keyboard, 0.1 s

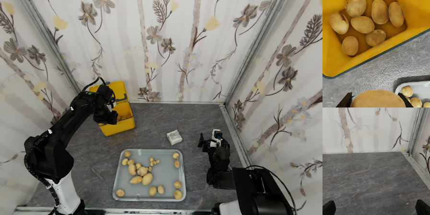R 282 672 406, 11 15 98, 99 -1 -11, 95. L -278 620 461, 0 97 23, 99 3 -12, 54. Camera 803, 1 73 68, 100 -1 0

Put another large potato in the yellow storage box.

L> a7 w12 x5
